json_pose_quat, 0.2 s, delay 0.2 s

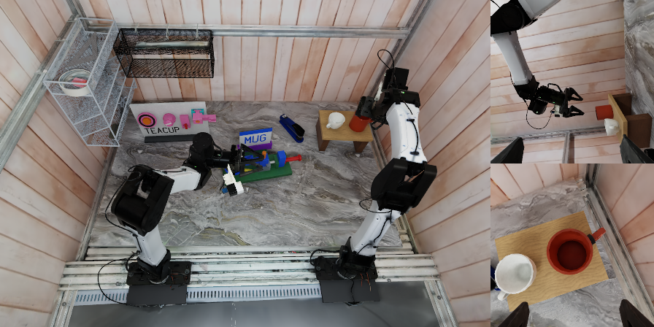R 475 -431 241, 55 -19 -81, -36 -93 -3, 79. L 280 -20 229, -14 -99 1, 18 -3 -98, 80. Camera -180 50 950, 54 -3 -84, -3 -100 2
{"right": {"position": [0.475, -0.431, 0.241], "rotation": [0.041, 0.935, -0.179, 0.304], "gripper": 0.079}, "left": {"position": [0.280, -0.020, 0.229], "rotation": [0.015, 0.111, 0.695, -0.710], "gripper": 0.080}}

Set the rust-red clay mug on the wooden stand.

{"right": {"position": [0.471, -0.426, 0.252], "rotation": [0.043, 0.933, -0.175, 0.311], "gripper": 0.080}}
